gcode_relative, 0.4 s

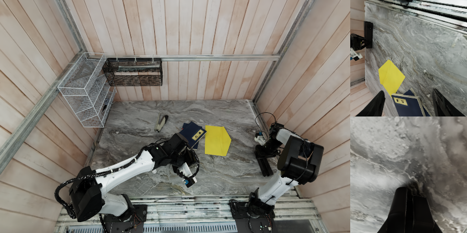R 267 -443 17, 0 1 -100, 5 -100 -1, 40. L 166 -19 158, 4 -65 -76, -29 72 -64, 66. Camera -126 63 876, 64 -1 -77, -2 -100 -1

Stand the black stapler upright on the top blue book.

T1 G91 G1 X-0.2 Y-0.2 Z2.0 A-0.2 B0.0 C0.0 S33.6
